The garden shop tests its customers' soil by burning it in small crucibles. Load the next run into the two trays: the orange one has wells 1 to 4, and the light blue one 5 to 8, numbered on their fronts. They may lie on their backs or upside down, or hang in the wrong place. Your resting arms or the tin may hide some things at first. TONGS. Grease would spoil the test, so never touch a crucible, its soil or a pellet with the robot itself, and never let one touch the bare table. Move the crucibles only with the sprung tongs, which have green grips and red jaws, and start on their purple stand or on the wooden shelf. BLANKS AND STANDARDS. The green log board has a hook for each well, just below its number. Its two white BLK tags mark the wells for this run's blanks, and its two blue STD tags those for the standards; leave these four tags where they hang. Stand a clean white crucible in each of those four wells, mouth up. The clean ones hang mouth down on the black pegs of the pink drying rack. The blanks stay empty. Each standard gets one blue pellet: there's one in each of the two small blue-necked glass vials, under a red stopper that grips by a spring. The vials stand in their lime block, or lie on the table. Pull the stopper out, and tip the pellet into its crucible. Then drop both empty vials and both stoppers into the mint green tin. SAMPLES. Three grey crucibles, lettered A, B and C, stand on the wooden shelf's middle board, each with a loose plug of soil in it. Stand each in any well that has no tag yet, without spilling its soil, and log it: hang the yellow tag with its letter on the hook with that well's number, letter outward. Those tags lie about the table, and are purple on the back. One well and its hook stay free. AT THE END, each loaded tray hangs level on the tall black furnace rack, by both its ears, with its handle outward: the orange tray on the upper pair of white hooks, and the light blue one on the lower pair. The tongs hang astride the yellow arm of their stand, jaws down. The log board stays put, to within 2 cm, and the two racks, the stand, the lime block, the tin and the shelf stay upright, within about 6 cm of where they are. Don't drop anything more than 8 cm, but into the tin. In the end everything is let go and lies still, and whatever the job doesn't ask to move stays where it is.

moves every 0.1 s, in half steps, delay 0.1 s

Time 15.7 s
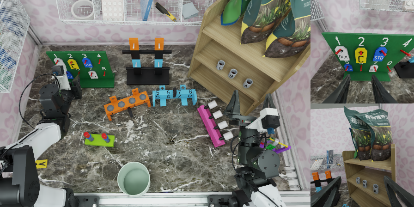C566 R567640322514465593599513490094 L418686361497533594600498504044

L477572375439506495509
L473578351430506492509
L467572336425506492510
L465568331423508493506
L468568327421508492509
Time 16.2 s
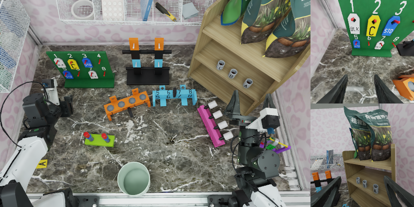C566 R567640322514465593599513490094 L410694339497561579600497506056

L470560328423508491506
L469556331423508491508
L467558330423508491505
L464554329423508493508
L460552330422506493506
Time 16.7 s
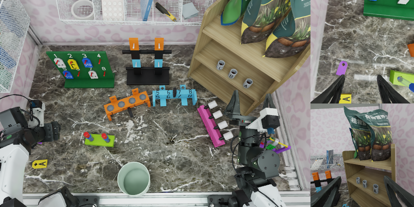C566 R567640322514465593599513490094 L398704310497589545599498511069

L463548342428506493509
L466540356434506493506
L475532383447504492506
L482524404456504492500
L483514444474504495500
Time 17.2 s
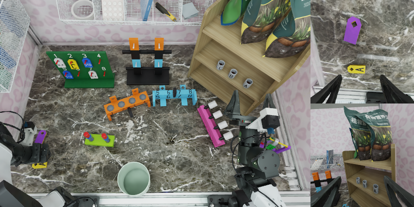C566 R567640322514465593599513490094 L389714285499600508599500513081

L483508475489502500500
L489502489
L495500493
L500500494
L501500493
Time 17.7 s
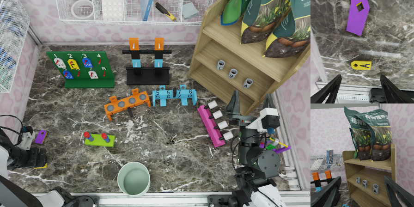C566 R567640322514465593599513490094 L386715281498600502599502512081

L503500492
L503500492
L503500492
L504500494
L504500494
L505500496
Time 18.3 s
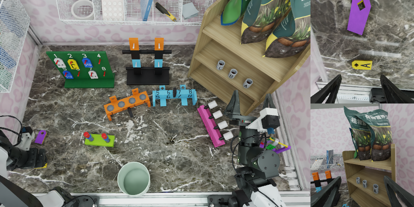C566 R567640322514465593599513490094 L386715281498600502599501512081

L503500497
hold
hold
hold
hold
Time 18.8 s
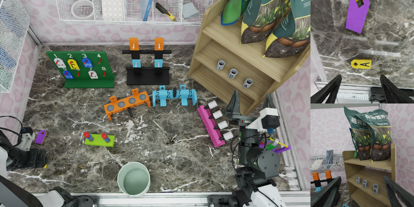C566 R567640322514465593599513490094 L386715280499600501599501512081

L492518506503502503500
L486536512507504506500
L487554510507504506500
L493564505506502504500
L500550500503500501500
L501534497499500498500
L500518500
